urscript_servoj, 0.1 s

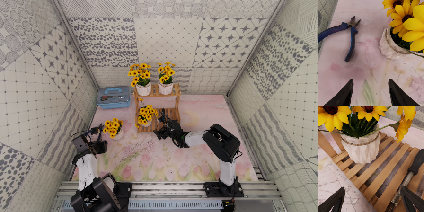R joints 44 114 53 32 0 -1, 365 46 60, 62 60 -50, 70 -72 -1, 94. L joints 38 57 27 -26 20 25, 232 411 88, 64 4 -77, 11 -99 3, 59. Camera -108 57 884, 63 -1 -78, 0 -100 0
servoj([0.7745, 1.9862, 0.9205, 0.5565, -0.0077, -0.0120]) # right
rq_move(1) # right
servoj([0.6689, 0.9896, 0.4728, -0.4477, 0.3533, 0.4385]) # left
rq_move(95) # left

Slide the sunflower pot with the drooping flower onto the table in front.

servoj([0.7703, 1.9875, 0.9032, 0.6644, -0.1006, -0.0594]) # right
rq_move(0) # right
servoj([0.6913, 1.2803, 0.6187, -0.3577, 0.3947, 0.5799]) # left
rq_move(123) # left
